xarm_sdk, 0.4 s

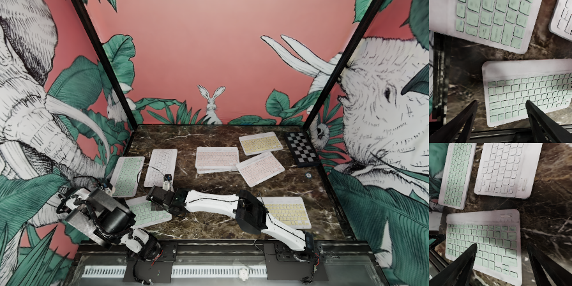R 199 288 51, 40 45 -80, 24 -89 -38, 80. L 150 483 43, 23 -16 -96, 25 -94 22, 78. Camera -132 60 869, 64 -1 -77, 0 -100 1
right.set_servo_cartesian([199.2, 287.6, 50.8, -154.4, -27.4, 2.4])
right.set_gripper_position(748)
left.set_servo_cartesian([150.0, 483.1, 43.4, 167.0, -10.3, 17.3])
left.set_gripper_position(731)

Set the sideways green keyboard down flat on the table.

right.set_servo_cartesian([196.6, 288.2, 28.0, -154.8, -27.3, 2.7])
left.set_servo_cartesian([149.3, 479.7, 23.3, 166.8, -9.8, 17.9])
left.set_gripper_position(725)
